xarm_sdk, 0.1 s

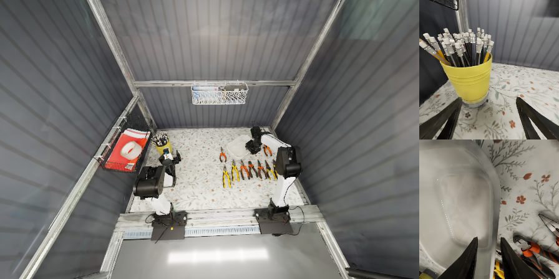R 431 -258 66, 21 8 -97, -79 -58 -22, 35. L 401 344 117, 96 21 -16, 22 -97 4, 89. Camera -119 76 884, 64 -2 -77, -4 -100 0
right.set_servo_cartesian([430.6, -258.0, 66.0, -167.2, -3.2, -54.6])
right.set_gripper_position(334)
left.set_servo_cartesian([400.9, 343.8, 117.2, 167.2, -80.8, 25.5])
left.set_gripper_position(850)

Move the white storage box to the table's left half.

right.set_servo_cartesian([430.4, -257.0, 54.1, -167.3, -3.4, -53.7])
right.set_gripper_position(329)
left.set_servo_cartesian([401.0, 343.7, 117.4, 167.1, -80.8, 25.6])
